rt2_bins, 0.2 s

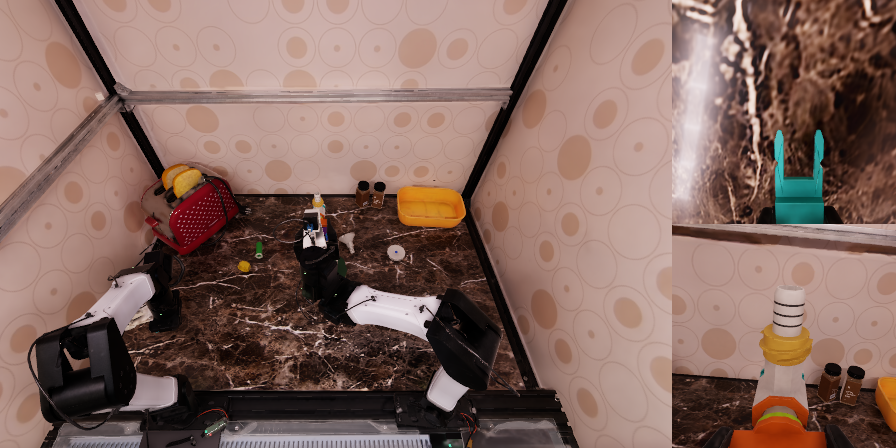R 362 -16 289, 100 0 -1, 0 -100 9, 45. L 207 388 56, -1 18 -98, 96 27 4, 20. Camera -131 -52 878, 64 -1 -77, -1 -100 1

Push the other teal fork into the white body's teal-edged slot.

0 127 125 128 131 129 154 157 134 111 140 114 109 109 233
